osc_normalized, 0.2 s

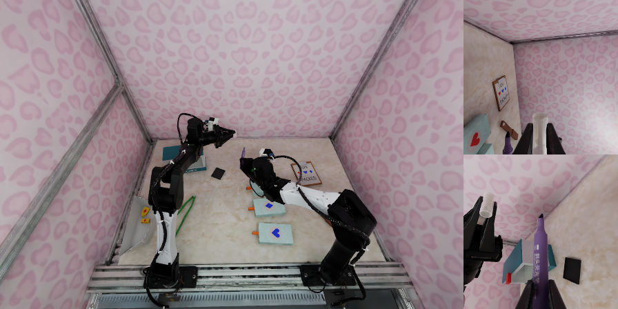R 424 11 195, 85 41 -33, -7 -53 -84, 14. L 543 58 254, 31 -95 -8, -7 -10 99, 14. Camera -112 66 893, 64 0 -77, -1 -100 0

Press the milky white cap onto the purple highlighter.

[-0.024, 0.074, 0.147, 0.080, -0.075, 0.072, 1.00, 0.000, 0.000, 0.004, -0.003, -0.003, 0.009, 1.00]
